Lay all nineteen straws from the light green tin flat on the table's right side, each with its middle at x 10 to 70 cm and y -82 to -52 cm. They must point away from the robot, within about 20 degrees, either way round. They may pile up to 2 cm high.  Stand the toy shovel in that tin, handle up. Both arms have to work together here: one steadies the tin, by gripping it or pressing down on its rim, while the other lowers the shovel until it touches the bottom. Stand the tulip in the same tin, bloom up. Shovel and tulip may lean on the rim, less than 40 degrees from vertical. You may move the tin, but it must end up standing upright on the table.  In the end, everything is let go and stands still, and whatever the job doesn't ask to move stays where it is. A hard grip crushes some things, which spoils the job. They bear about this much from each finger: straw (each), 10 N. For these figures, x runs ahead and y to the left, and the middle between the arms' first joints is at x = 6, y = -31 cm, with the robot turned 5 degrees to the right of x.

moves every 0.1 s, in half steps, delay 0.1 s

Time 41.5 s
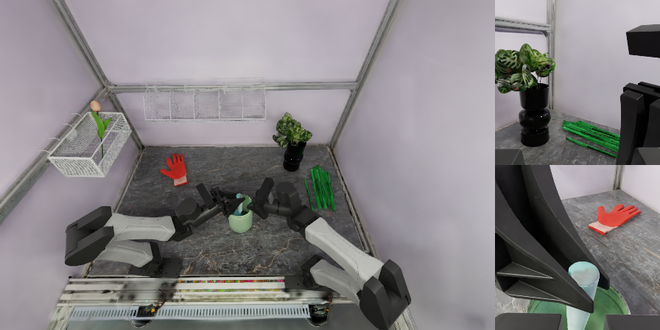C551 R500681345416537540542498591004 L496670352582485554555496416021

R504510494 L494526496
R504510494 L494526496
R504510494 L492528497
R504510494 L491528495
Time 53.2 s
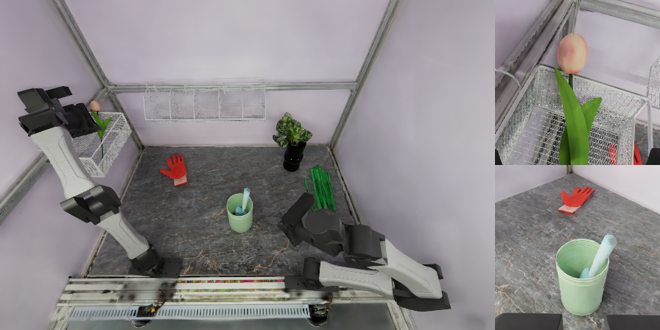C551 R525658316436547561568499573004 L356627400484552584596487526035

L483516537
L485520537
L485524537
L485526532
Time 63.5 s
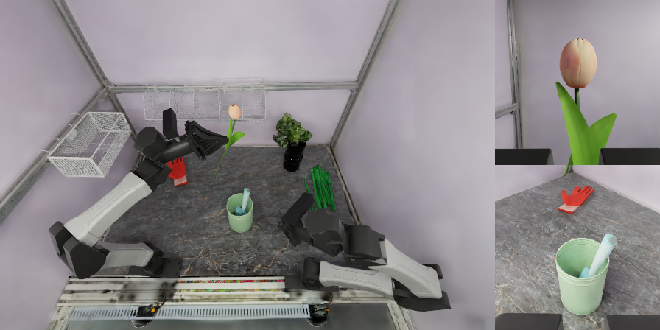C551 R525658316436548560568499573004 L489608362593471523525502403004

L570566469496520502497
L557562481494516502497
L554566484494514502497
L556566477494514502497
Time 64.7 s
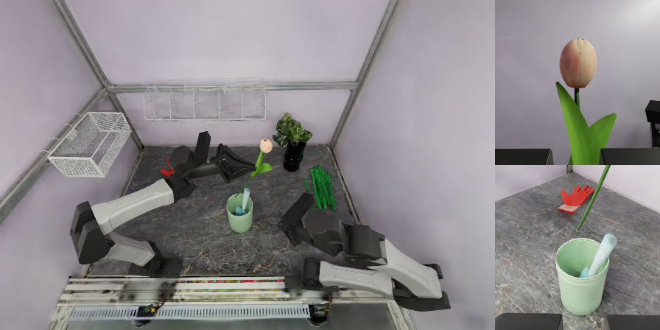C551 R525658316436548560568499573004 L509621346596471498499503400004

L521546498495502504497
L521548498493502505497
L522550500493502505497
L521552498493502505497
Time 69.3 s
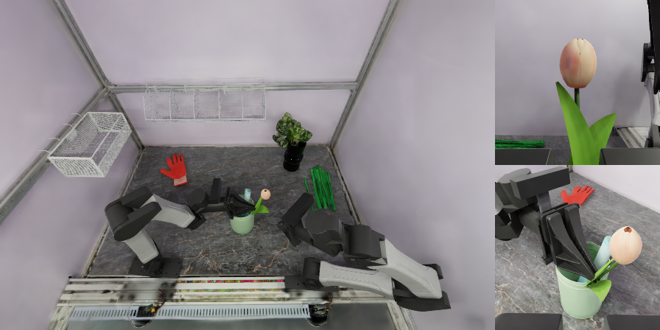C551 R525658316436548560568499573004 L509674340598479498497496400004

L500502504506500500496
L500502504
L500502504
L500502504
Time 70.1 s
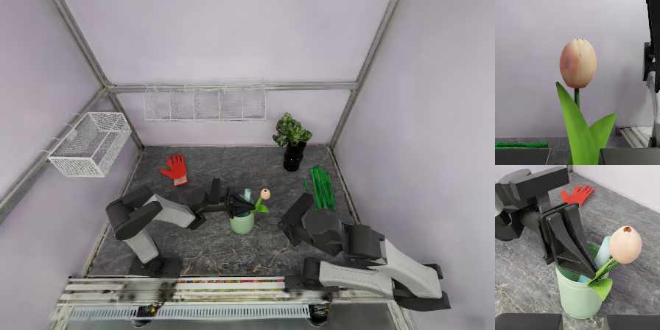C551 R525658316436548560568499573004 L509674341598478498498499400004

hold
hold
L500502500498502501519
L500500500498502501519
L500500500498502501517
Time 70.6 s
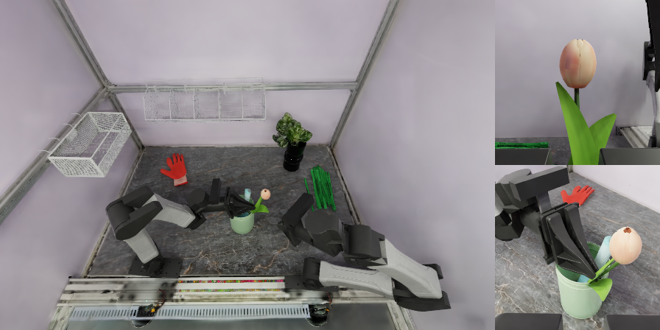C551 R525658316436548560568499573004 L509674341598478498498500400014

L503500497
L502500495
L503500497
L503500497
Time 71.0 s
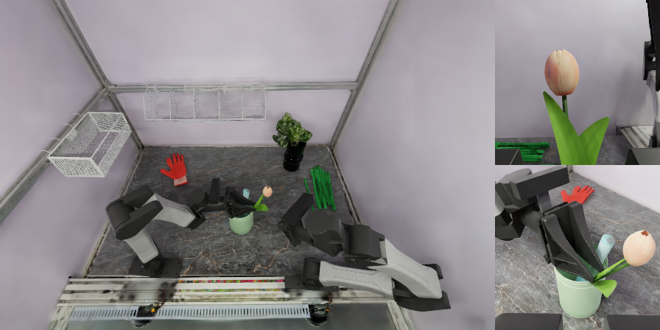C551 R525658316436548560568499573004 L508674342598478497497500400022

L503500497
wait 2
L494492502
L486484503
L469468504
L453450506
L432430504
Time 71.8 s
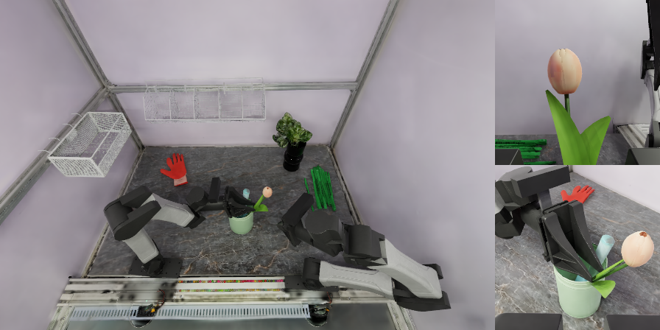C551 R525658316436548560568499573004 L507673342598480497496498400022

L420424496
L415436487
L414450481495502504500
L423468475492502506500
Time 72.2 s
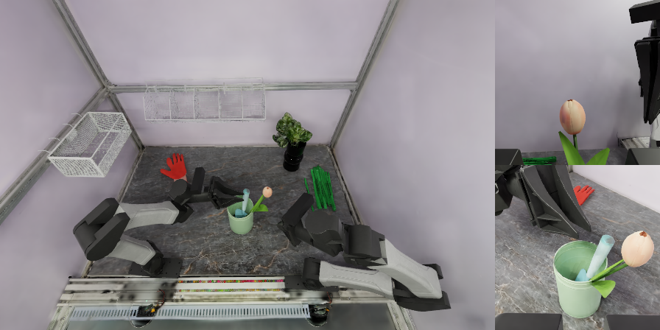C551 R525658316436548560568499573004 L495658344597475497498503400022

L430480472490502506500
L448494474490504506500
L461502479490504506500
L479510485490502506500
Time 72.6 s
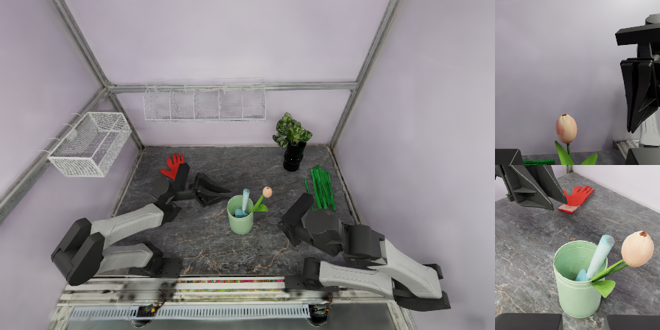C551 R525658316436548560568499573004 L485651341597475496497503400022

L487514488492500506500
L490512491495500504500
L491508493
L491506495
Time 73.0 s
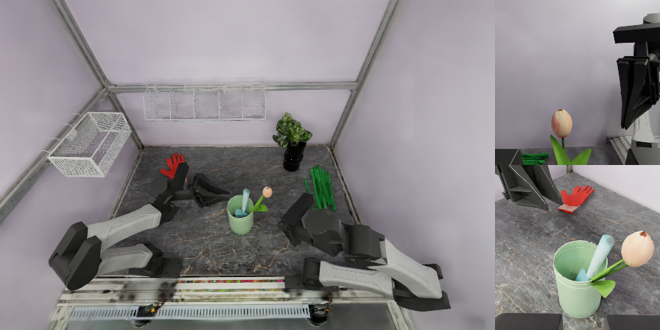C551 R525658316436548560568499573004 L484652340597478495495499400022

L491504495
L492502497
L495502498
hold
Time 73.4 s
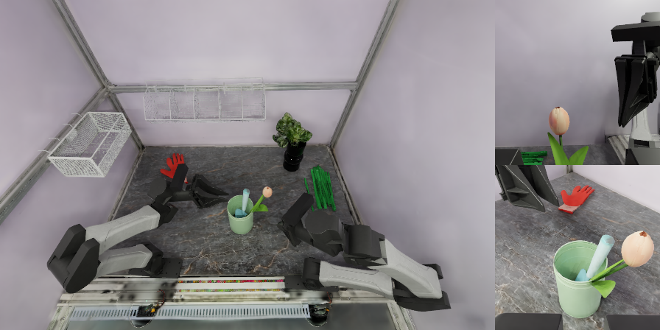C551 R525658316436548560568499573004 L483653339597478496495499400022

hold
hold
hold
hold
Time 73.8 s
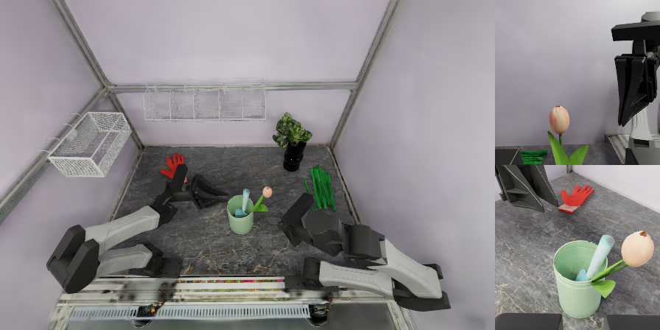C551 R525658316436548560568499573004 L483653339598478496495499400022

hold
hold
hold
hold
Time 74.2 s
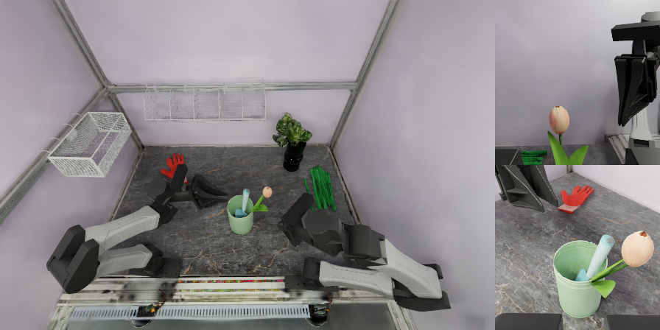C551 R525658316436548560568499573004 L483653339598478496495499400022

hold
hold
hold
hold
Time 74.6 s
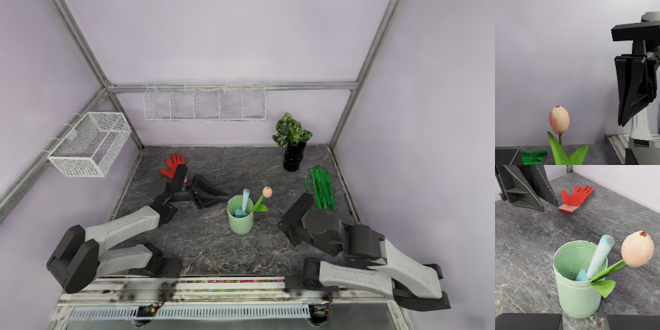C551 R525658316436548560568499573004 L483653339598478496495499400022

hold
hold
hold
hold
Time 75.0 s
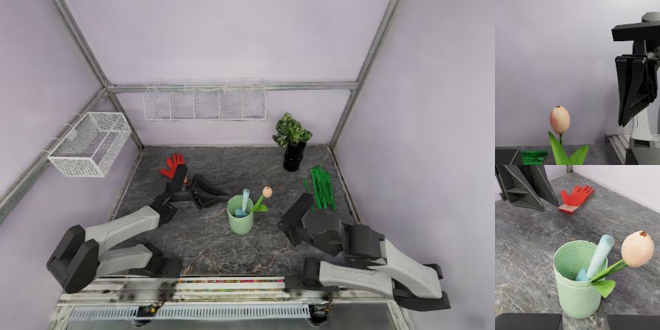C551 R525658316436548560568499573004 L483653339598478496496499400022

done
